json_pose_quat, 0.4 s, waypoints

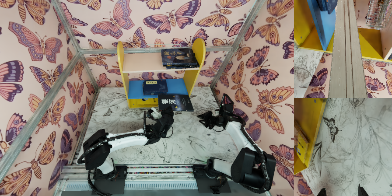R 299 -287 138, 54 43 -72, -58 -43 -69, 35. L 295 -65 269, 91 -38 -18, 19 -1 98, 13. Camera -126 66 883, 64 1 -77, -1 -100 -2
{"right": {"position": [0.299, -0.287, 0.138], "rotation": [0.337, -0.829, 0.416, -0.159], "gripper": 0.035}, "left": {"position": [0.295, -0.065, 0.269], "rotation": [0.545, 0.623, 0.447, 0.339], "gripper": 0.013}}

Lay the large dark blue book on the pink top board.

{"right": {"position": [0.300, -0.287, 0.139], "rotation": [0.337, -0.829, 0.416, -0.160]}, "left": {"position": [0.281, 0.034, 0.391], "rotation": [0.533, 0.622, 0.437, 0.371], "gripper": 0.000}}
